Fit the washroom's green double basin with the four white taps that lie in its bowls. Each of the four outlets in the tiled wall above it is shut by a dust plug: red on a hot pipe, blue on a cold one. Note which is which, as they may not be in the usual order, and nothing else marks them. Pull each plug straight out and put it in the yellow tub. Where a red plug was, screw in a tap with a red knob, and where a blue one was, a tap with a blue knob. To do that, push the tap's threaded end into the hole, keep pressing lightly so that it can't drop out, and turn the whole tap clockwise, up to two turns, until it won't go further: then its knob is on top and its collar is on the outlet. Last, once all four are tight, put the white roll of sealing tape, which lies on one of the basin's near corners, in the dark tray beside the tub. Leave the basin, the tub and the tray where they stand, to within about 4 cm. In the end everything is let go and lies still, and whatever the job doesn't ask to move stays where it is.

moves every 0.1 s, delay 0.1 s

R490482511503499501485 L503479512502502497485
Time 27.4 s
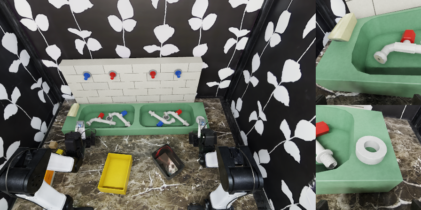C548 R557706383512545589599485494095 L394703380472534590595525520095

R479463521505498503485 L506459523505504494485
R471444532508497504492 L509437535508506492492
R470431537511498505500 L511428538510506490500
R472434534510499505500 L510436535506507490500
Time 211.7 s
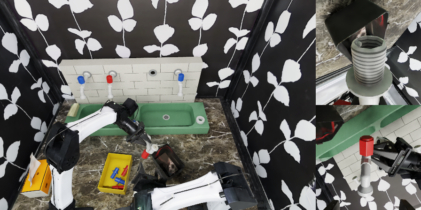C548 R493670319490537593413451510071 L490685349569565469571443541018

R502514536498501504505
R494510536499499506500
R487505526499497507500
R482503522500496507500
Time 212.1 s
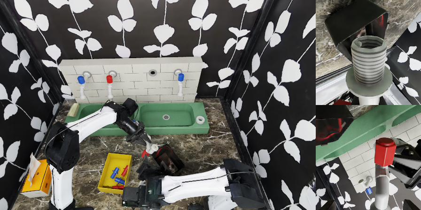C548 R498676330497539592413454516078 L490685349569565469571443541018

R482502519500495507500
R486502518501496507500
R488499517501497507500
R487495511501497507500
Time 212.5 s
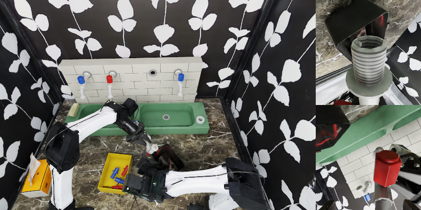C548 R496680336496540592412455515078 L490685349569565469571443541018

R488495509501497507500
R490496508501498507500
R493499508501498507500
R493499508501499507500
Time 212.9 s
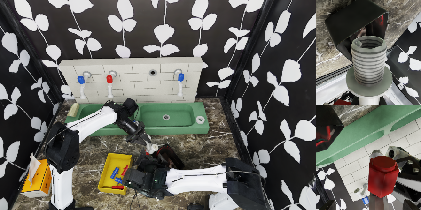C548 R495680340494540592412454514078 L490685349569565469571443541018

R493499508501498507500
R492497507501499507500
R493497505501499506500
R492496502501499506500
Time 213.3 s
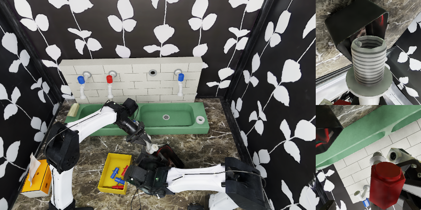C548 R495682342494540592412454514078 L490685349569565469571443541018

R493496501501499506500
R494497501501499506500
R494497501501499505500
R494497501501499505500
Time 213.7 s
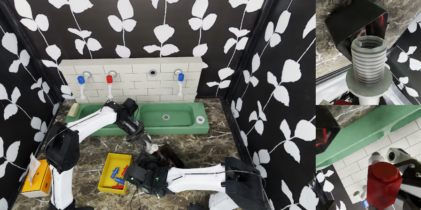C548 R494681342493540592413453514078 L490685349569565469571443541018

R495496501501499505500
R497497501501500504500
R499498500
R500498500
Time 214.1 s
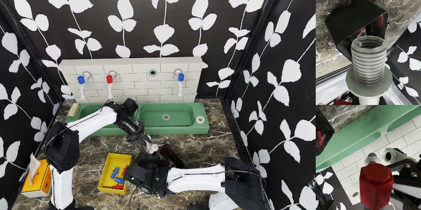C548 R493681342491539592414450513078 L490685349569565469571443541018

hold
hold
hold
R500497499500500500462
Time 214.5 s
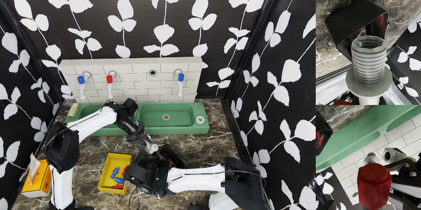C548 R492681342491539592415450513078 L490685349569565469571443541018

R499496499500500500462
R499496499500500500460
R499496499500500500460
R499496499500500500469
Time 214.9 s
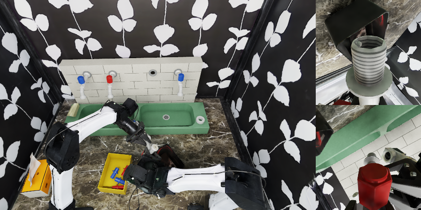C548 R492681342491538592415449513026 L490685349569565469571443541018

R501498499500500499481
R501498500500500499481
R501498500500500499481
R501498500 L500500500500500500523
L500501500500501500523
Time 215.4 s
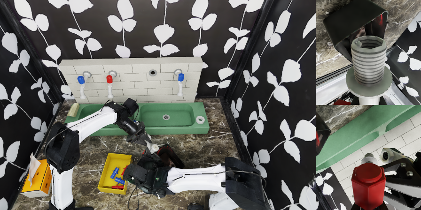C548 R492681342490539592415449513021 L491685349570565469571443541019

L500501500500501500519
R498497501
R497496501
R497496501
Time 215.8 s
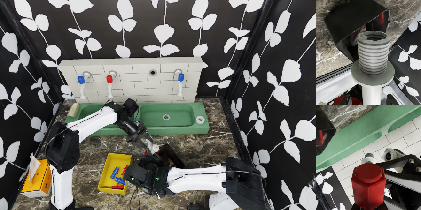C548 R493681342491540591414451513021 L490685349569565469572444541039

R497496501 L490491507
R497496501 L480482512
R498497501 L473476516
R498498501 L463486511501499500500
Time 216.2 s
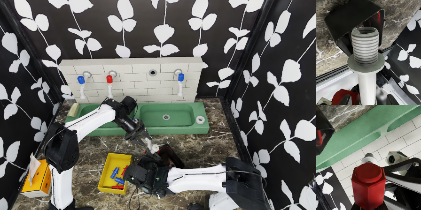C548 R493681342491539592414450513021 L488681351570565470571442539039

L457498502502499501500
L464505494
L467511494502500500517
L471517496505500500517
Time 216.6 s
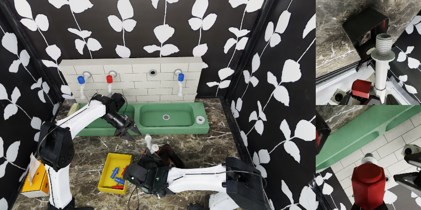C548 R492680342490539592415449512021 L476680354570566472571442541043

L468528498504499500509
L477522501505499500500
R501497507500502504490 L478521504503501499500
R502493514501504510490 L477522505500504499500
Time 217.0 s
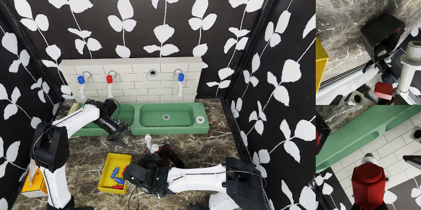C548 R492680342490538592415449512021 L467688353570566473570442542056

R502490519502504514490 L471529504496505499500
R501486524502504520490 L477527500494504500500
R500485526502504523490 L487517497495503500500
R500487528502503525490 L496504495
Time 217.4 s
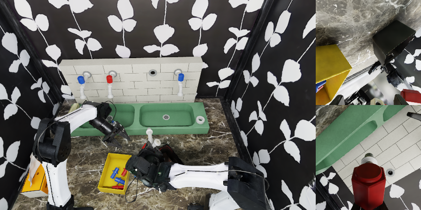C548 R493676349492534594424437517021 L460695355570565471571442541056

R498488529502503526490 L498500495
R497487529502502527490 L499501495
R496485529503502529490 L499501496
R495484530503502530490 L499501497
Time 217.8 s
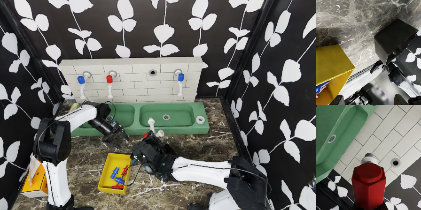C548 R495671359493530595442421520021 L459695355570565470571442539056

R493482531504502531490 L499501497
R491480533504502531490 L500501498
R490481533504501532490
R490482533504501532490
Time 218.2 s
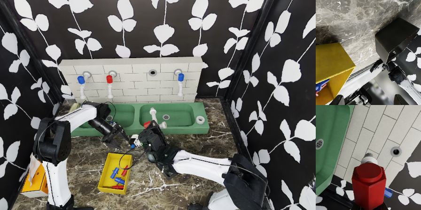C548 R496665369493524597465408520021 L459695354570565469571442540056

R491483533504501532490
R490483533504502532490
R491484533504502532490
R491485532504502532490
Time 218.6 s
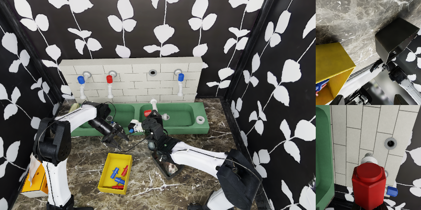C548 R496660380494519598492402518021 L459695354570565469571442540056

R492486532504502532490
R492488532505502532490
R492489532505502532490
R492491531505502532490
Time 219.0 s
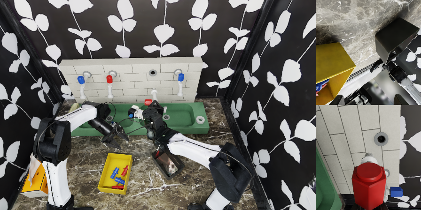C548 R496655390498514599519403514021 L459695354570565469571442540056

R492492531505502532490
R492494530505502532490
R492496529505502531490
R491499521504500525490
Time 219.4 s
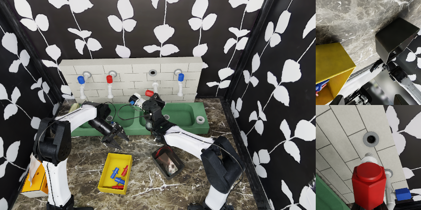C548 R495652399502510600545411508021 L459695354570565469571442540056

R491501519503499519490
R491502518503498514490
R491502519502498511490
R492503517502497509490
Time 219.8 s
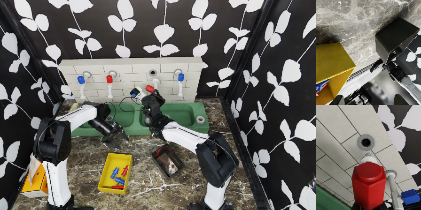C548 R494650404505508600558419504021 L459695354570565469571442540056

R492504515502497508490
R491504514501496507490
R491504514501496507490
R491504514501496507490
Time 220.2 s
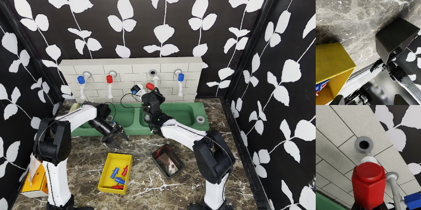C548 R494650408506507600562421502021 L459695354570565469571442540056

R491506511501496506490
R491507509500496505490
R491508506500496504490
R491506506500496504490
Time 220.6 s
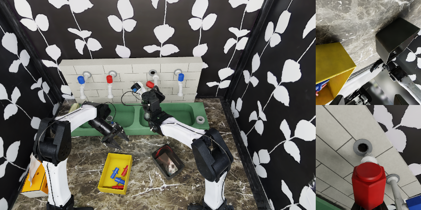C548 R494650410506507600564423502021 L459695354570565469571442540056

R492506505500496504490
R492506505500496503490
R493507504500497503490
R495504503501498502490
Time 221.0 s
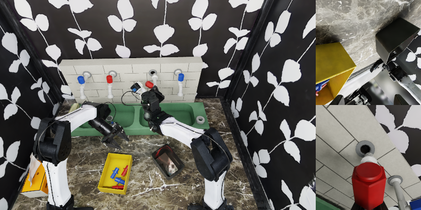C548 R493651411504507600565424503021 L459695354570565469571442540056

R497500501
R499497500
R501497500
hold
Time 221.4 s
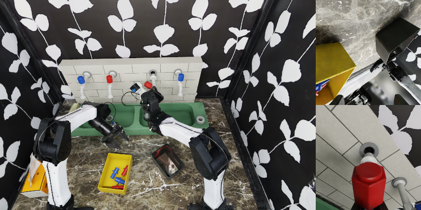C548 R492652411502507600566425504021 L459695354570565469571442540056

hold
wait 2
R501501503499499500490
R500502506
R500502505
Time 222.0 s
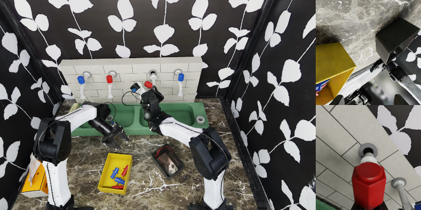C548 R492651412502506600567426503021 L459695354570565469571442540056

R498502505
R497503504
R497503504
R498503503
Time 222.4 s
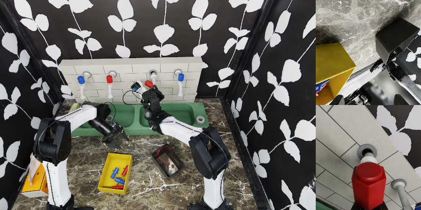C548 R492651413502506600567426503021 L459695354570565469571442540056

R498503503
R498503503
R498503503
R499503502
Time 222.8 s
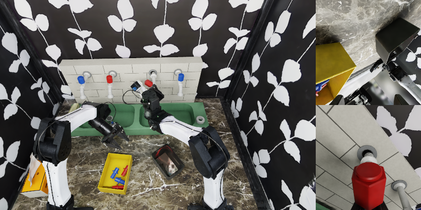C548 R492651414501506600567426503021 L459695354570565469571442540056

R499504501
R500503501
R500503501
R500503501
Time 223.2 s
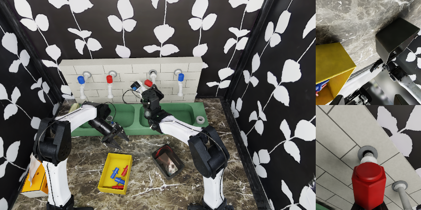C548 R492651414501506600567426504021 L459695354570565469571442540056

R500502501
R500501502
hold
hold
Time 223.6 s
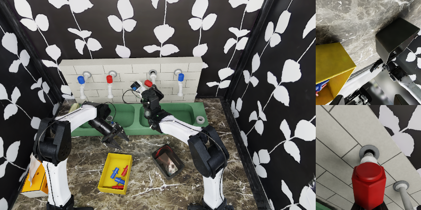C548 R491652414501507600567426504021 L459695354570565469571442540056

R500500501
hold
R500500501
R500499502
R500499502
R500499503
R500500503
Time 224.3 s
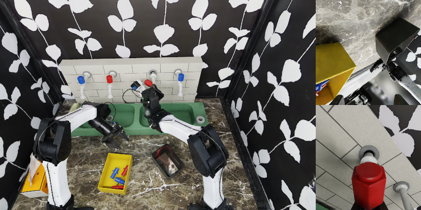C548 R491652415501507600567426504021 L459695354570565469571442540056

R500501503
R500501502
hold
hold
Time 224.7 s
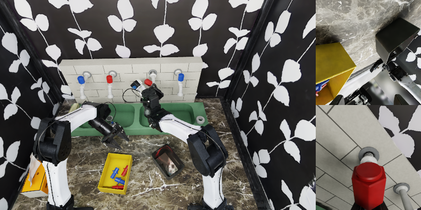C548 R491651416501507600567426504021 L459695354570565469571442540056

hold
R500501504500500503490
R499500507500500507490
R500500508500500508490
R500501508499500507490
R500501506499500505490
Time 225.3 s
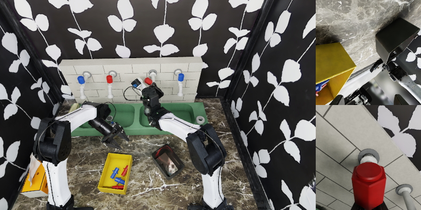C548 R491651418501507600571429504021 L459695354570565469571442540056

R500501506500500504490
R500501505500500505490
R500501505500500506490
R500501505500500508490
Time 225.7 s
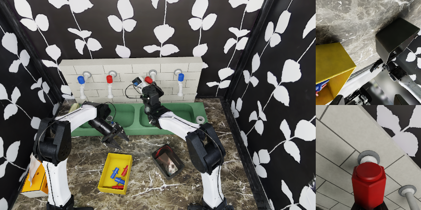C548 R491651419501507600574433504021 L459695354570565469571442540056

R500501505500500509490
R500501505500500511490
R500501505500499513490
R501502505500499516490
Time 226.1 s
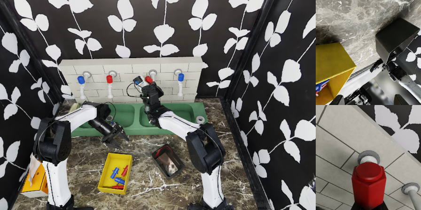C548 R490651419501508600579439504021 L459695354570565469571442540056

R501502505500499517490
R501502505500499521490
R501502505500499524490
R501502505499498527490
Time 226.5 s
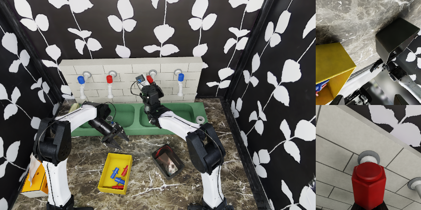C548 R490650420501508600588453503021 L459695354570565469571442540056

R501501505499498528490
R502501505499497529490
R502501505499497529490
R502501505499496529490
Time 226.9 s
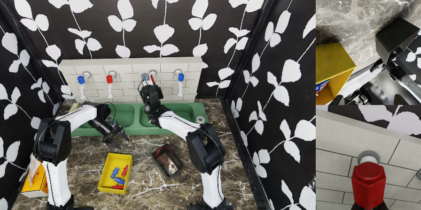C548 R490650420501508600597478501021 L459695354570565469571442540056

R502502505499496530490
R502502504499496530490
R502502504499495530490
R502502504499495531490
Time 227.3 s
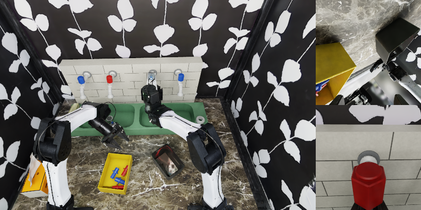C548 R489649420500509600600503500021 L459695354570565469571442540056

R502503504500495533490
R501503504500496534490
R501503504500496534490
R501503504500496535490
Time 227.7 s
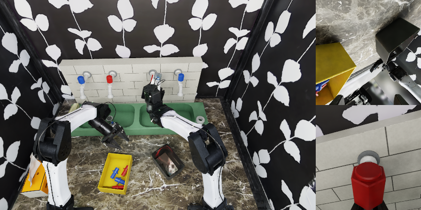C548 R490648420498510599596528499021 L459695354570565469571442540056

R501503504500496535490
R501503504500496537490
R500503504500496537490
R500503502500496539490
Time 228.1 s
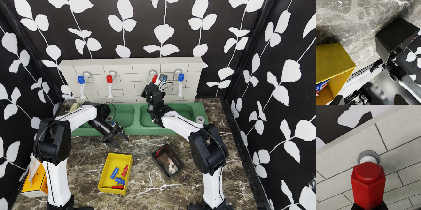C548 R490648420496510599586550499021 L459695354570565469571442540056

R500503501500496539490
R500503498500496540490
R500502496500496538490
R500502494500497536490
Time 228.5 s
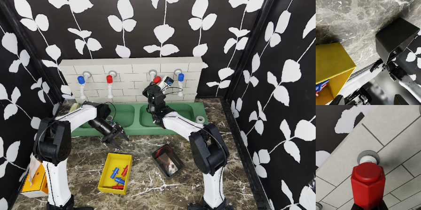C548 R491647420493508599567574498021 L459695354570565469571442540056

R499502493500497532490
R499502493500497522490
R499501493499497513490
R499501493499497506490
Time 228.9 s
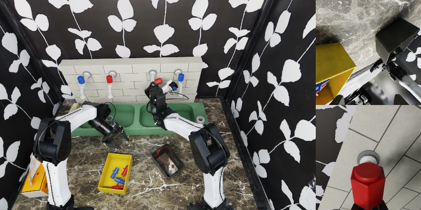C548 R492647420491506599542591498021 L459695354570565469571442540056

R499501493499497502490
R499501493
R499501493
R498501493
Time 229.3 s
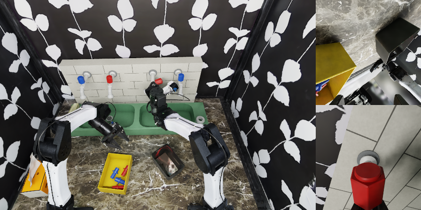C548 R492647420490506599538593499021 L459695354570565469571442540056

R499501494
R499501495
R499501495
R499501495
